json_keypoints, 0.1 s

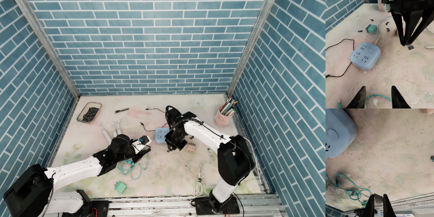R 251 -101 104, -6 27 -96, -68 -72 -16, 13. L 251 24 120, 48 -71 -52, -87 -46 -17, 38. Camera -133 -47 881, 65 -2 -76, -3 -100 0
{"right": {"points": [257.9, -132.7, 219.6, 261.9, -89.0, 106.7, 239.6, -112.7, 101.5]}, "left": {"points": [193.5, 108.8, 182.3, 226.0, 10.6, 114.9, 276.3, 37.4, 124.9]}}

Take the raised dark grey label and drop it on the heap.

{"right": {"points": [299.5, -128.4, 218.6, 290.9, -66.3, 115.8, 274.7, -77.6, 112.3]}, "left": {"points": [184.3, 58.0, 179.6, 229.1, -38.8, 117.5, 276.0, -6.9, 128.4]}}
